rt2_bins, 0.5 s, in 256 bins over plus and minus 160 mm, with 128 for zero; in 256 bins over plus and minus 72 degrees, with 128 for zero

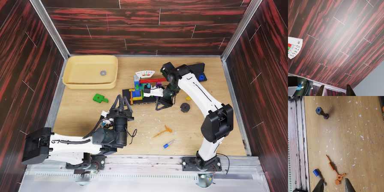R 242 -69 195, -27 46 -85, 94 -8 -34, 27. L 209 92 340, 99 2 12, -11 57 82, 28. Camera -137 -15 981, 49 2 -87, 2 -100 -1

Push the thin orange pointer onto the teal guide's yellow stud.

0 108 127 99 106 113 154 185 128 128 128 128 128 128 177
